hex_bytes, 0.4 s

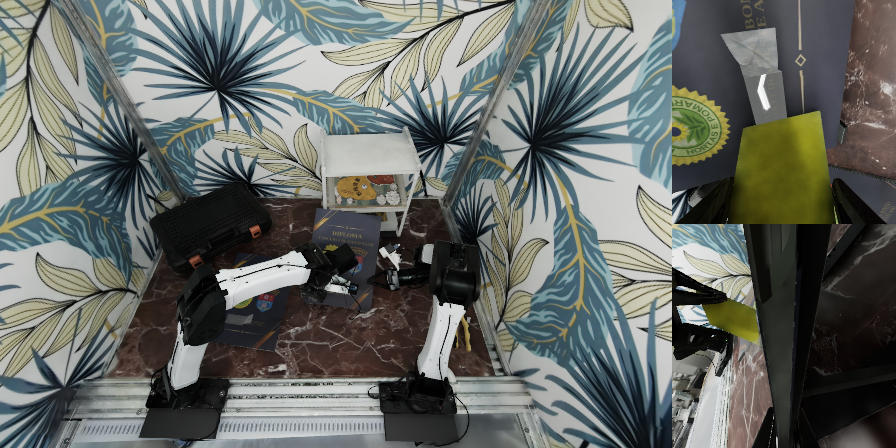R 137 835 437, -96 29 2, 25 81 53, 14. L -38 784 406, -8 92 38, -24 35 -90, 69. Camera 895, 2 78 63, 100 -3 0

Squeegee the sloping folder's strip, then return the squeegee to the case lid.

8008008008077FC803FFF8CF7F47EB81D82F8326B4
